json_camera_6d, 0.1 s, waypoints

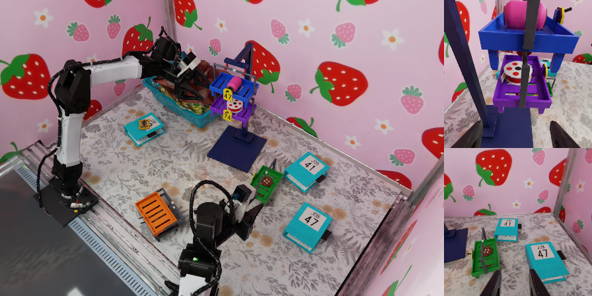R 87 147 924, 71 -41 57, 69 54 -48, 29. L -59 -189 1167, 86 49 -13, -46 66 -60, 69. Camera 1025, -1 -65 -76
{"right": {"position": [0.087, 0.147, 0.924], "rotation": [0.114, -0.734, -0.670, 0.691, 0.543, -0.477], "gripper": 0.029}, "left": {"position": [-0.059, -0.189, 1.167], "rotation": [0.206, -0.577, -0.790, -0.460, 0.656, -0.599], "gripper": 0.069}}

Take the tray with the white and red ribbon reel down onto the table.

{"right": {"position": [0.087, 0.147, 0.924], "rotation": [0.119, -0.740, -0.662, 0.686, 0.544, -0.484], "gripper": 0.030}, "left": {"position": [-0.061, -0.195, 1.158], "rotation": [0.196, -0.565, -0.802, -0.459, 0.670, -0.584], "gripper": 0.068}}
